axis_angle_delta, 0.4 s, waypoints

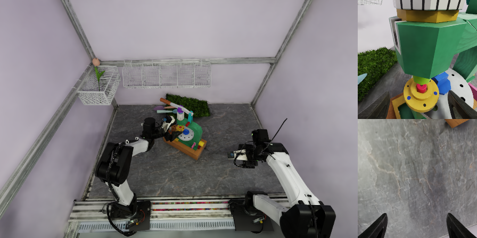R 221 -283 131, 30 18 -94, 95 -2 30, 76. L 400 62 168, 42 -88 -23, -90 -44 2, 75. Camera -113 59 888, 63 -1 -78, -2 -100 0

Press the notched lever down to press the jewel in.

right position: 0.0 0.0 0.0
left position: -2.8 3.4 1.3; rotation: 0.53 0.74 0.41 3.2; gripper: 7.0
